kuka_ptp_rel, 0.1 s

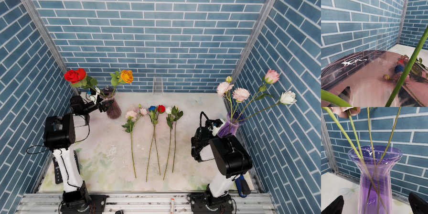R joints 12 99 24 76 74 -1, 330 -404 163, 47 -88 0, -88 -47 1, 92. L joints 11 127 74 52 64 -1, 545 258 168, 60 -80 -1, -80 -60 2, 69. Camera -133 -45 900, 64 -2 -77, -1 -100 2

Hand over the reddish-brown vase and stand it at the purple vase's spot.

R: PTP_REL {A1 0.00, A2 0.04, A3 0.02, A4 -0.04, A5 0.15, A6 -0.08}
R: GRIP(92.4)
L: GRIP(34.3)
